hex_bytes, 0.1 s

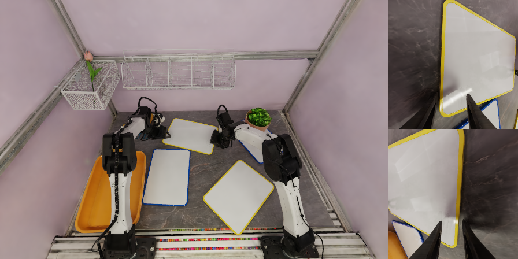R 110 771 530, -35 90 28, 89 41 -22, 34. L -172 769 577, 49 83 27, 87 -44 -23, 48. Camera 793, 0 77 63, 100 0 0

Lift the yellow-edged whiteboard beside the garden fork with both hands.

800800800800800800A207F47F48188008008007B6
